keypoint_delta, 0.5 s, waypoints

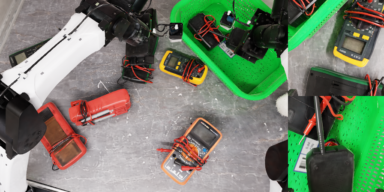R 301 656 377, -7 87 49, 43 -42 80, 80. L 29 626 338, 51 85 16, -4 21 -98, 88. Camera 750, 0 96 29, 100 0 0

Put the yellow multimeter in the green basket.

R500501500498501496502498504 L525507506479497465510516465
